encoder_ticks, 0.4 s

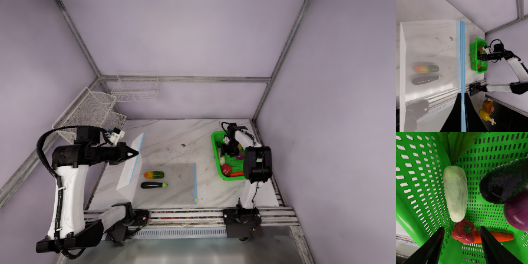R joints 2 108 82 -66 -10 -1, 336 -257 88, -6 16 -99, 5 -99 -16, 61. L joints 6 64 91 -89 40 -15, 205 219 351, 41 -60 -68, 2 -75 67, 3. Camera -122 -47 911, 63 -3 -78, -2 -100 2
2068,3275,2977,1298,1938,2032,61,2117,2777,3080,1036,2504,1879,3

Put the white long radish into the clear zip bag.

2057,3266,2898,1386,1883,2012,62,2114,2771,3080,1036,2504,1879,0
